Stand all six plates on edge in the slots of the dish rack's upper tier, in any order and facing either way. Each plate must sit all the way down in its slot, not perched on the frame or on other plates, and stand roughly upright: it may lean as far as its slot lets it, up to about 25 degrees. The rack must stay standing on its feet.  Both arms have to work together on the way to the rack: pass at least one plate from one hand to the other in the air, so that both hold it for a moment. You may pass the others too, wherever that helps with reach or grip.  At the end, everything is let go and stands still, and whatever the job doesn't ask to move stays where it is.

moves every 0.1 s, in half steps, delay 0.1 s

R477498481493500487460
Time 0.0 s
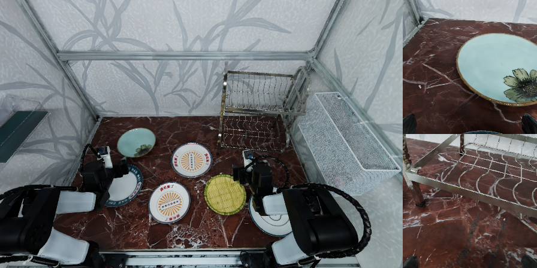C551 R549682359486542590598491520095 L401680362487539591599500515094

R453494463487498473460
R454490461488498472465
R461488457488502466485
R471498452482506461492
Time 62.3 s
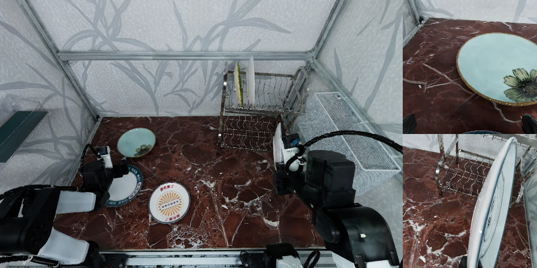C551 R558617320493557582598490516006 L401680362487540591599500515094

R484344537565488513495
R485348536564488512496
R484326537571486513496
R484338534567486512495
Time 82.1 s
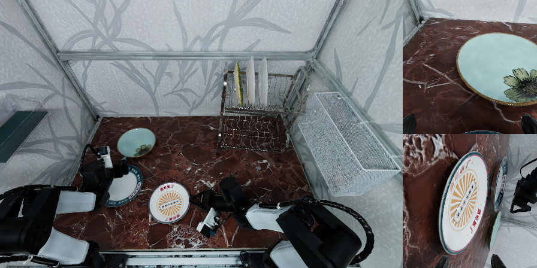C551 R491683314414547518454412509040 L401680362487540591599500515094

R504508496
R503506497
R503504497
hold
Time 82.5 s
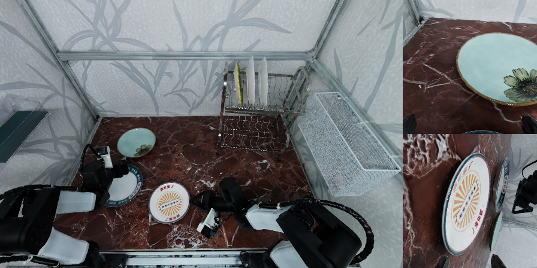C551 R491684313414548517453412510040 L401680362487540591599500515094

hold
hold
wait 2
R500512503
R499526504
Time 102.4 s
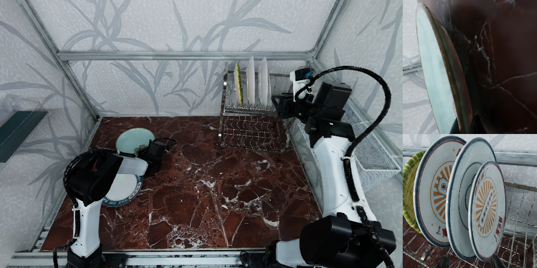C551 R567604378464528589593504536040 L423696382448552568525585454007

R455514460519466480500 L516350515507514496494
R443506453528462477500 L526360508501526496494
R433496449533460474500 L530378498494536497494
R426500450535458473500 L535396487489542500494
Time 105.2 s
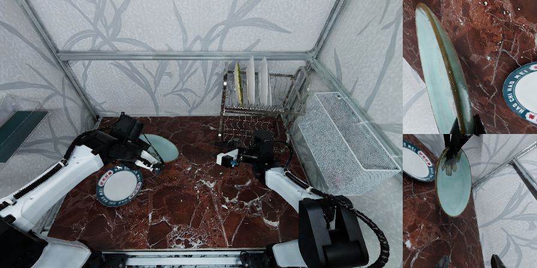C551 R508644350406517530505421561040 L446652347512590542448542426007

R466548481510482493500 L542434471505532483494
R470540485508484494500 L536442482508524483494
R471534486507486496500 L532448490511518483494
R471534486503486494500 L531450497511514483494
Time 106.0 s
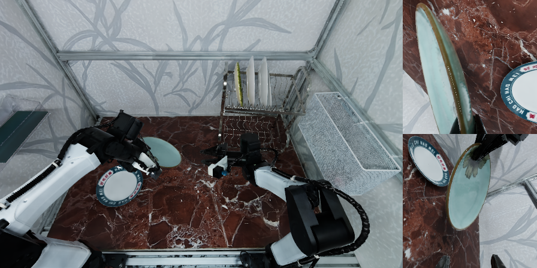C551 R499652347404519518492414550040 L449648342519591537440540431007

R477518495500490497500 L523464502510506487494
R482514496500492497500 L516482507506504491494
R489512497499494499500 L509498508
R493510499496496499500 L504506507
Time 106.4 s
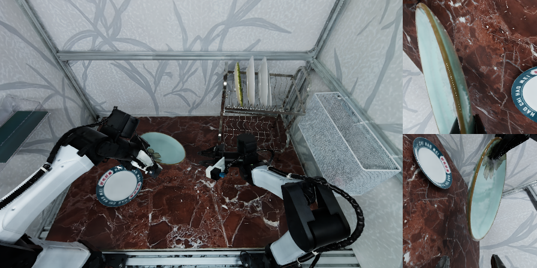C551 R497653347403520516490412547040 L451643342525588540440547435007

R494510497493496499500 L500506506
R494510497493496499500 L499506504
R494512497493496499500 L499508504
R496512496490498499500 L497508503
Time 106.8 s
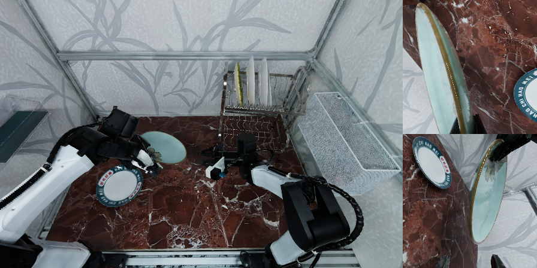C551 R497653347403519516490412546040 L452643342526588541440548436007

R497512494490498499500 L497508503
R499506496493500499500 L499508501
R499504499 L499508501
L499508501
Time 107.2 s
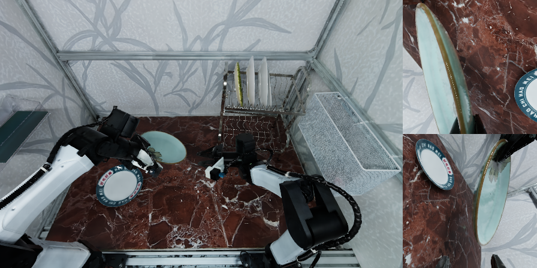C551 R497654346403520514489413548040 L452642343526587541440548436007

L499508501
L499508501
L499506499
hold
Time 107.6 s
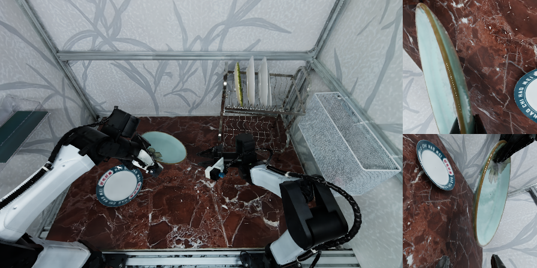C551 R496654346403521514489413549040 L452643343526588540440547435007

hold
hold
hold
hold
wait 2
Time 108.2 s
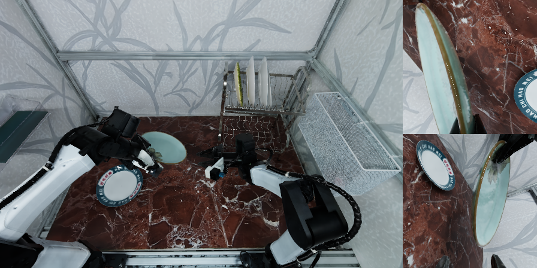C551 R496654346403520514489414549040 L452643343526588540440547435007

hold
hold
hold
R482502502503500500528
R463506503503500500528
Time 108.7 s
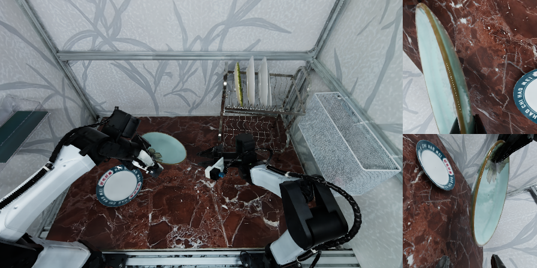C551 R496654346403521514489414549053 L452644343526588540440547435007

R449506507503500500515
R448504511
R454500516506506503500
R461496518506506503500
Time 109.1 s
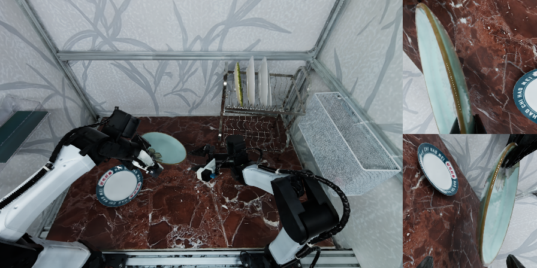C551 R487657346403522512487415550068 L452644343526588540440547435007

R468496516506506503500
R480490514506506503500
R485490513507504504500
R486492512506504503500
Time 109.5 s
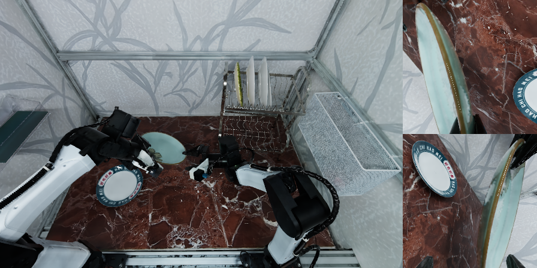C551 R483658347403522513487414550068 L452644343526588540440547435007

R483494512506502503500
R482494510506502503500
R482492510506502503500
R483492509506502503500
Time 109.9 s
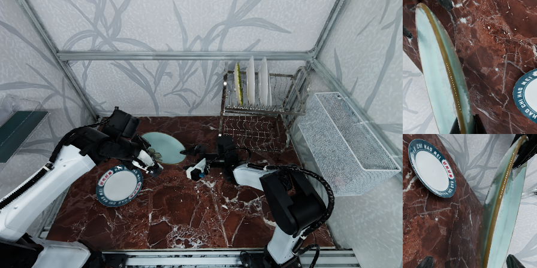C551 R480659348403522513488414550068 L452644343526588540440547435007

R487492507506502503500
R494490506506502503500
R499490507506502503500
R500490506506502503500
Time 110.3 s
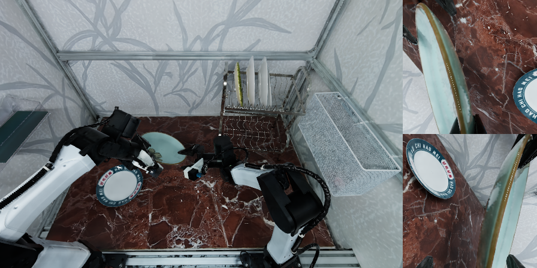C551 R478659348403522514488414550068 L452644343526588540440547435007

R500490506506500503500
R500490506506500503500
R500492503
R501494501
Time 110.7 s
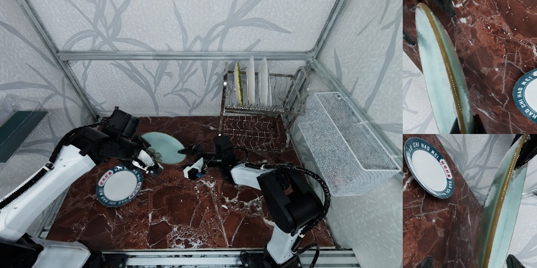C551 R478658349403521514488414549068 L452644343526588540440547435007

hold
hold
hold
hold
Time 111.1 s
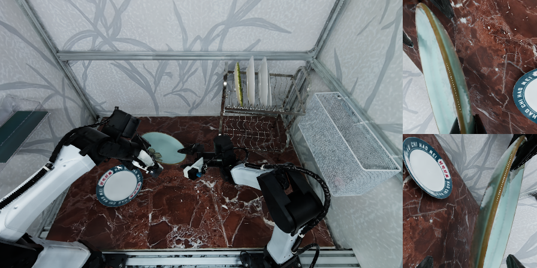C551 R478657349403520514489413548068 L452644343526588540440547435007

R501502499500500500460
R501502499500500500460
R501502499500500500460
R501502499500500500471
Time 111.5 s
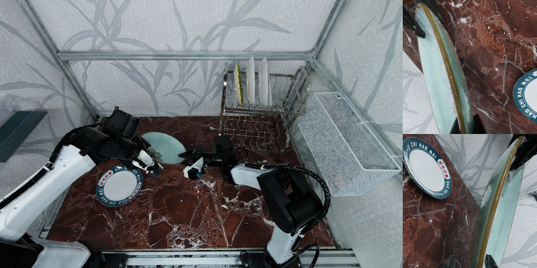C551 R478657349403520515489413548019 L452644343526588540440547435007

R500502497499500499482
R500504497499500499494
R501504499499500499494
R501502499500500500494
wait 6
L500498500500500500534
L500498500500500500534
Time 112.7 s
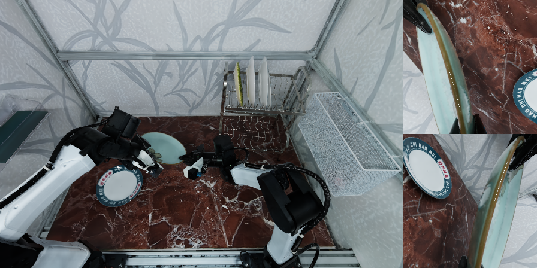C551 R478658349403521515489413549007 L452643343526588541440548436016

L499502499499500501524
R496476507510500504494 L494516492492500506500
R494468509513498507495 L496520493492500506500
R494466509514498505495 L496520493492500506500
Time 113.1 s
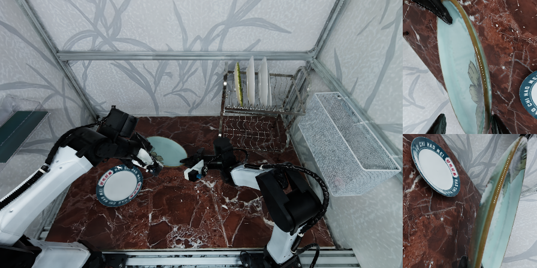C551 R479662348404524514487417554006 L452641344528585544441551437040

R494468509513498507495 L496518493492500506500
R494468509511498505495 L496518493492500506500
R513466524507502507495 L487490482493500504500
R530468538502506507495 L483460472494500503500
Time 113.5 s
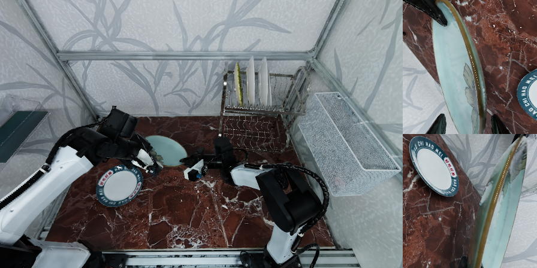C551 R478660349404523514488415551006 L452642343526587541440548436040

R540474539497508506495 L480440466
R550462520489514509495 L482452469503494500500
R551446493480518512495 L484476471504486501500
R550430474476518513495 L484490473506478503500
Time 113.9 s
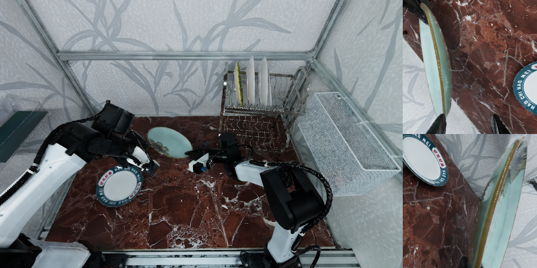C551 R485657355404520521494416554006 L449635340525587543442549435040

R553414462478520515495 L488502478507476501500
R556416465478522515495 L488516478507474501500
R559434465472524512495 L487520482508470500500
R545470474470520508495 L491510492510476498500
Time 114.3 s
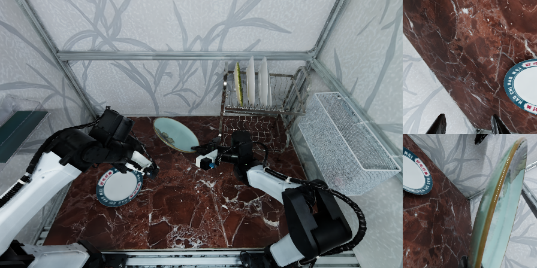C551 R493639349405512528506417556006 L448637336517587547449548429040

R546480475468520505495 L493508496514476497500
R549480475466522506495 L493510496517474497500
R557470469465524508495 L493518490516472498500
R546474475472522509495 L493510493514476497500
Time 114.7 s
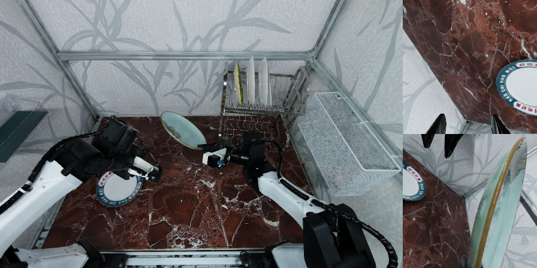C551 R500631345407511535514423562006 L447640334511585551456550426040

R546472475473522510495 L491510497515476495500
R549478475469522512495 L489512495517474497500
R559476474466526512495 L488518489517472497500
R549482481470522510495 L491512492515476495500
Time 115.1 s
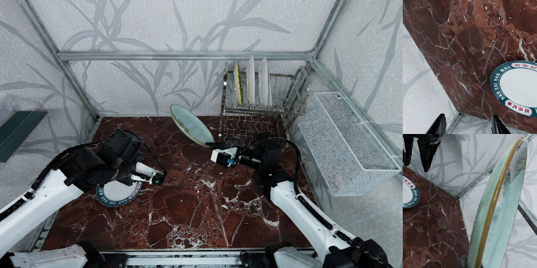C551 R506621340409507541524428565006 L446643332505583556463553424040

R549480481472524512495 L489514495517474494500
R552480481469526515495 L487516493518472495500
R562472479468528516495 L486522489520472497500
R551478485473524513495 L487516493517476497500
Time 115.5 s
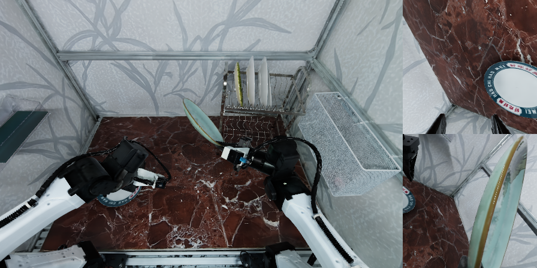C551 R514613336413504549535434567006 L445647329498580560472557423040

R551474488475526515495 L484518493518474495500
R555468489472528517495 L483520492520470494500
R563460489472532520495 L481526488520470497500
R573446487476538522495 L477530486523466497500
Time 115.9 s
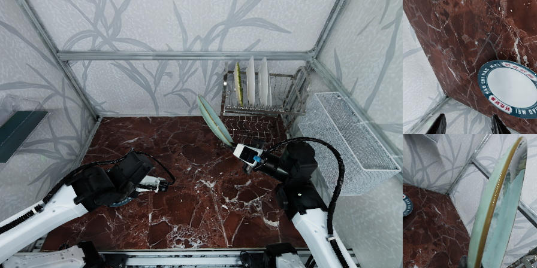C551 R520609333417503556544442569006 L443651327492577563479560423040

R575444486475538523495 L473534485525464497500
R565458493476534522495 L474530486524466495500
R569466497472536523495 L470532485525464494500
R575472500469538526495 L467534485528462494500
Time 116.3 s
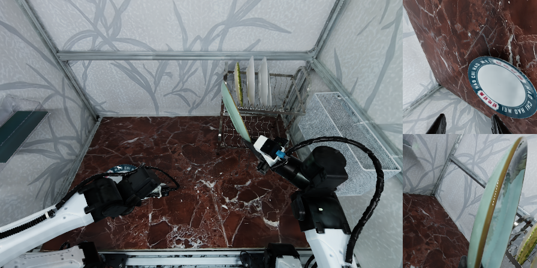C551 R531598329428499569561452563006 L440658324482572567491566426040

R564482503472534523495 L470530488525468497500
R566476500474536525495 L466536486527466498500
R572474500474538525495 L462542485530464498500
R558480500478530520495 L466538486524470501500
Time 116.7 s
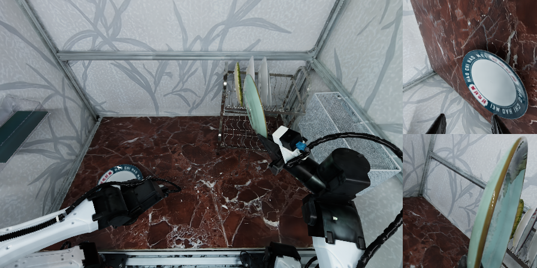C551 R542593329440500580575466556006 L437664321473566570504573432040

R566478500478534523495 L460542484525468500500
R569482500476534527495 L459540485528466500500
R557488502478528523495 L460536487524472501500
R555486503481530523495 L459538485524474504500
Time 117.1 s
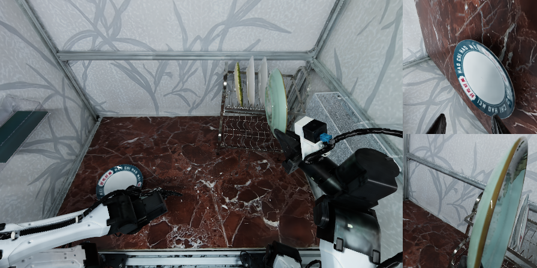C551 R552586327455500589587477544006 L433672318463561570514578439040

R548490502481526523495 L460530487526476502500
R550492503481528523495 L462532485524478504500
R545498508482524519495 L466524489521482504500
R537502508483522517495 L470518493521484504500
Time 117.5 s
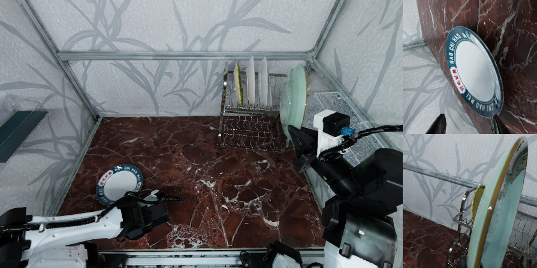C551 R557582326463502593592486536006 L430678316456556570523582448040

R533504509483520517495 L473514493520488505500
R531502508485520516495 L473514493519490507500
R534500508487522513495 L473512493516492507500
R533500507489520512495 L474510495514492508500
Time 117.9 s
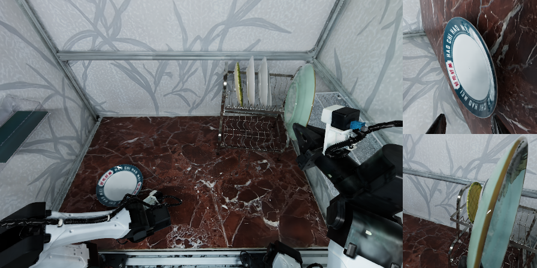C551 R559581326468504595594493532006 L428681315452553570528585455040

R533500507489520512495 L477510495514492508500
R531498508489520512495 L477510495513494510500
R528500508492518509495 L477506495512496511500
R523504508493514507495 L479500496509500511500
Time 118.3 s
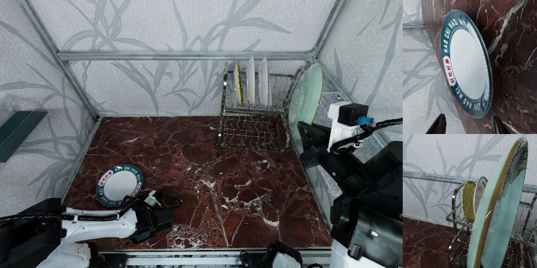C551 R561580326473506596596498527006 L427683315449551569532586460040

R519508507494512506495 L480496498507502513500
R516506507496510504495 L480494498506504514500
R516504507497508503495 L480492498506504514500
R516502507499508501495 L480492498505504515500
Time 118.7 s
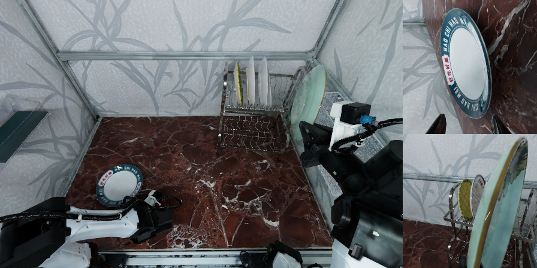C551 R562580326475507597597501525006 L427683315448550570532587462040

R511502505499506501495 L483494497503504514500
R510502504 L489494497502502510500
R506500503 L491496497499502507500
L494496497
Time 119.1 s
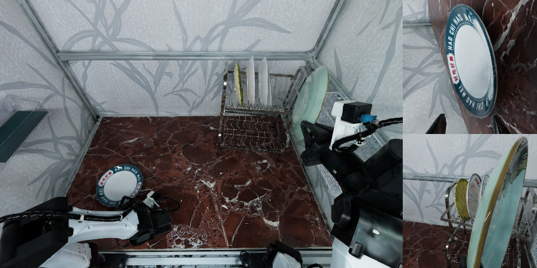C551 R563581327478508597598501522006 L425683315447546571528589463040

L497500497
hold
hold
hold
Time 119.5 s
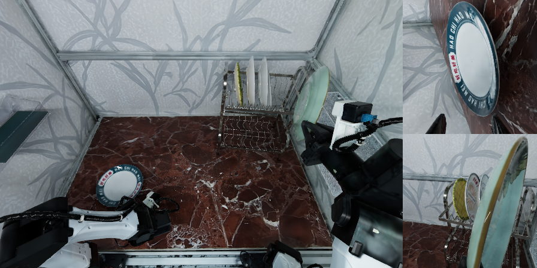C551 R564581327479508597598502521006 L425683314447546571526589463040

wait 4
R505498527499492499495 L500514503
R512496556499484499495 L500528506501500499500
R518496579499478499495 L503538508
R521500590500476497495 L506542511
R517494586501474496495 L509542514506500494500
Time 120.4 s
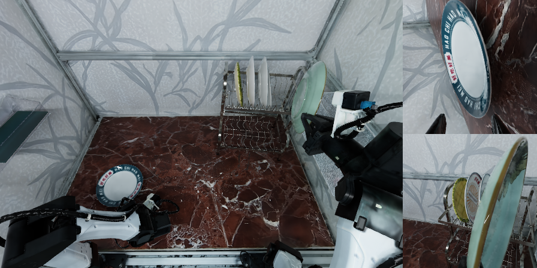C551 R568583339471513595596507528006 L424687314447546571524589461040

R510484576507474493495 L509540517507500493500
R501466568513472490495 L505532518507498493500
R497464569514472491495 L503522520507498493500
R496472571511474491495 L505516518508498494500
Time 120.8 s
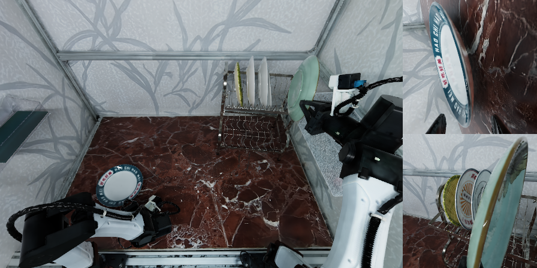C551 R572584352464515592593509535006 L424692315447546571525589461040

R493486577507480493495 L500514517507500496500
R486496578503486494495 L499514516
R482496577501488496495 L496512516
R487502579499494496495 L499508518
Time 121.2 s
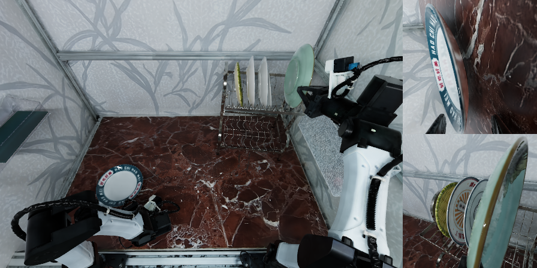C551 R573583367456515588590509543006 L424695316448546572525589462040

R494506581499498496495 L496506521
R497514578496500496495 L496504521
R497528572493500496495 L495504520
R495534559491500497495 L499504518
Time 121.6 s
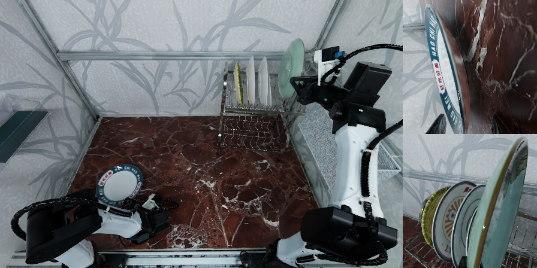C551 R574585381455518588590509544006 L423695318447544573523590463040

R494538547491500497495 L499504516501498493500
R492534534493498499495 L500504514500498492500
R491524527494498497495 L502506513501498490500
R489510514 L500506514501498490500
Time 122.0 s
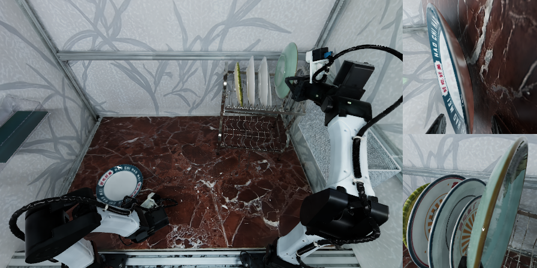C551 R575592388456522587590512542006 L421695320447543573522590463040

R487500504 L499506518501496490500
R484496496 L498506520500496489500
R484494496 L496506521500498489500
R486496495 L498504520500498489500
